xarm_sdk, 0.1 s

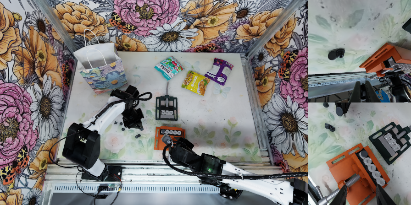R 152 -44 132, 52 40 -75, 78 -58 23, 41. L 231 119 87, -34 -41 -85, 47 -86 22, 9. Camera 58 51 912, 35 0 -94, 4 -100 1
right.set_servo_cartesian([151.7, -43.9, 132.3, 163.0, -37.9, 63.9])
right.set_gripper_position(378)
left.set_servo_cartesian([230.8, 119.3, 87.1, 165.2, 28.8, 21.3])
left.set_gripper_position(79)

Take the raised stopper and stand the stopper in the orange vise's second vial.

right.set_servo_cartesian([165.3, 0.1, 154.3, 154.6, -47.1, 64.1])
right.set_gripper_position(381)
left.set_servo_cartesian([238.1, 75.8, 102.5, 158.3, 35.2, 21.6])
left.set_gripper_position(50)
